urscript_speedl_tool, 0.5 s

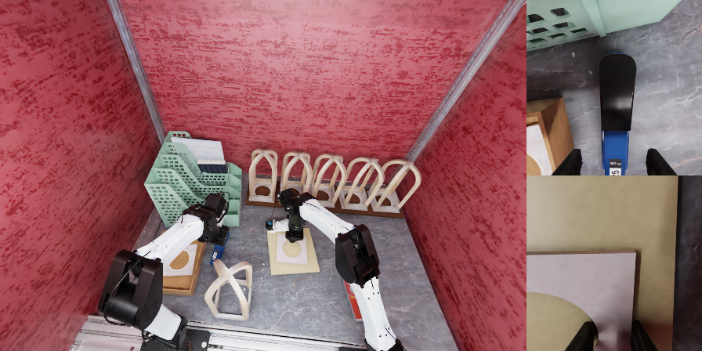R 151 851 457, 0 100 1, 9 -1 100, 26. L -153 788 410, 5 97 24, 98 -1 -20, 48. Camera 872, 2 72 69, 100 -3 0

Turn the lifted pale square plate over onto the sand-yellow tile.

speedl(in_tool([0.000, 0.002, -0.030, -0.02, 0.00, 0.01]), a=5) # right
rq_move(142) # right
speedl(in_tool([0.000, 0.000, 0.000, 0.00, 0.00, 0.00]), a=5) # left
rq_move(116) # left
